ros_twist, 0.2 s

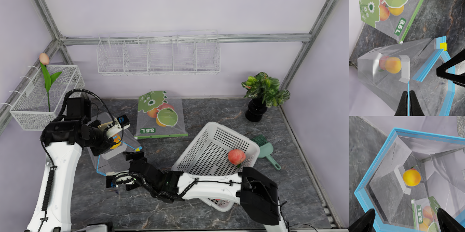R 237 241 169, 60 68 -42, 62 -6 78, 88. L 287 289 266, 48 -18 -86, -79 -51 -33, 1. Camera -113 62 872, 64 -1 -77, -1 -100 0

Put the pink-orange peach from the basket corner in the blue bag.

right_twist: {linear: {x: -0.083, y: -0.197, z: 0.075}, angular: {x: -0.21, y: 0.29, z: -0.13}}
right_gripper: {position: 0.088}
left_twist: {linear: {x: 0.000, y: 0.000, z: 0.000}, angular: {x: -0.01, y: 0.01, z: -0.01}}
left_gripper: {position: 0.000}
